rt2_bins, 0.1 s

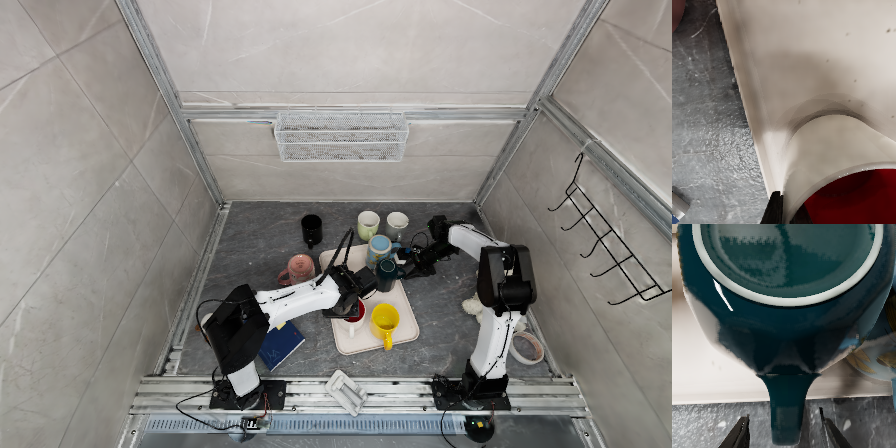R 362 -178 59, -9 61 -79, 99 16 1, 42. L 214 56 78, 20 4 -98, 0 -100 -4, 6. Camera -116 68 891, 64 0 -77, 0 -100 0

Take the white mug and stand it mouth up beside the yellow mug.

0 128 128 128 128 128 128 139 128 128 128 128 128 128 255
